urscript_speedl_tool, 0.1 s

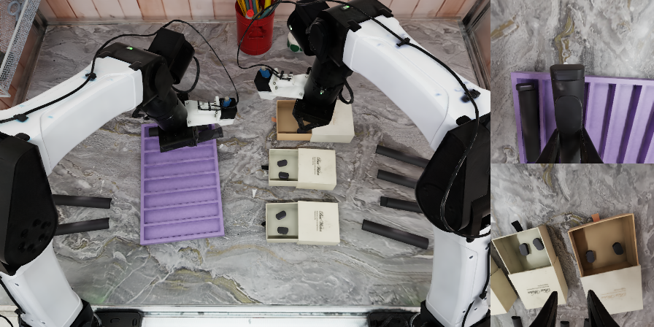R 114 589 354, -10 99 -1, 31 5 95, 31. L -120 624 333, 19 98 6, 18 3 -98, 20. Camera 693, -1 92 40, 100 1 0

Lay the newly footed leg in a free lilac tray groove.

speedl(in_tool([-0.012, 0.042, 0.035, -0.03, -0.17, -0.24]), a=5) # right
rq_move(167) # right
speedl(in_tool([-0.021, -0.043, 0.012, 0.01, -0.15, 0.08]), a=5) # left
rq_move(255) # left
